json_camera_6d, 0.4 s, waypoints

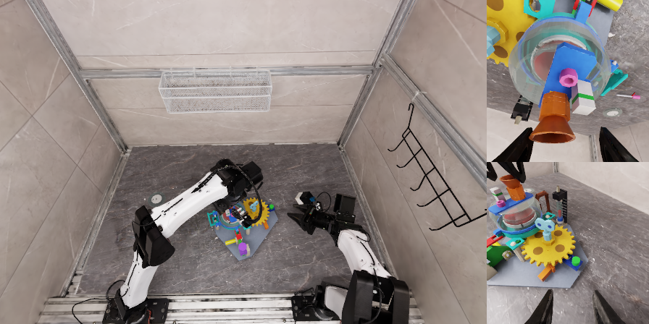R 183 179 834, -73 -14 67, 58 -63 51, 39. L -64 140 817, -20 36 91, -77 51 -37, 62. Camera 896, -1 -64 -77
{"right": {"position": [0.183, 0.179, 0.834], "rotation": [-0.352, -0.760, -0.546, 0.581, -0.635, 0.509], "gripper": 0.039}, "left": {"position": [-0.064, 0.140, 0.817], "rotation": [0.601, 0.779, -0.182, -0.775, 0.511, -0.373], "gripper": 0.062}}

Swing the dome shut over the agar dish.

{"right": {"position": [0.183, 0.180, 0.834], "rotation": [-0.352, -0.761, -0.545, 0.582, -0.634, 0.510], "gripper": 0.040}, "left": {"position": [-0.053, 0.125, 0.815], "rotation": [0.631, 0.761, -0.149, -0.766, 0.582, -0.272], "gripper": 0.063}}
